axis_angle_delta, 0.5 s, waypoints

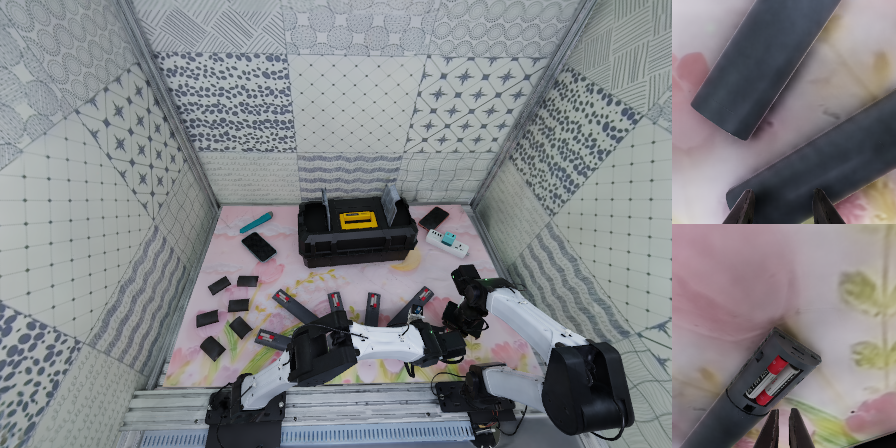R 161 -285 53, -3 5 -100, -59 -81 -2, 5. L 131 -145 30, 36 -8 -93, -26 -96 -2, 34. Camera -112 91 877, 65 -4 -76, -4 -100 2

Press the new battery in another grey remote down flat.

right position: 5.8 0.4 3.1; rotation: -0.20 -0.44 0.88 3.5; gripper: 0.5
left position: 0.7 0.8 4.3; rotation: 0.25 0.75 0.61 2.3
